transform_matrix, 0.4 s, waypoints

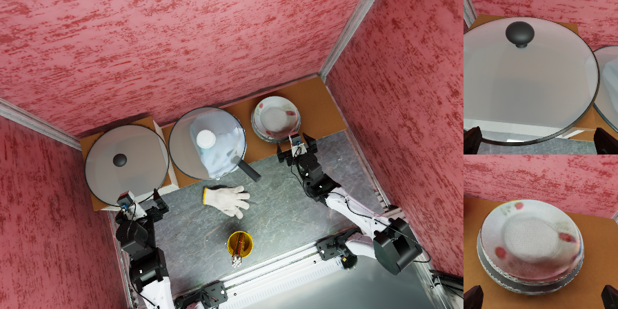R 448 -238 175, 91 -11 -41, -3 -98 21, 98. L 413 345 269, 87 4 -50, 8 -100 5, 99. Camera 250 77 1064, 25 -8 -97, -34 -94 -1
right matrix: 0.421 -0.027 0.907 0.448 0.178 -0.978 -0.111 -0.238 0.890 0.208 -0.407 0.175; gripper: 0.098
left matrix: 0.492 0.077 0.867 0.413 0.081 -0.996 0.042 0.345 0.867 0.050 -0.496 0.269; gripper: 0.099

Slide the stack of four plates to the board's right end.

right matrix: 0.600 0.057 0.798 0.483 0.307 -0.938 -0.163 -0.200 0.739 0.343 -0.580 0.161
left matrix: 0.573 0.106 0.813 0.469 0.079 -0.994 0.074 0.365 0.816 0.022 -0.578 0.285
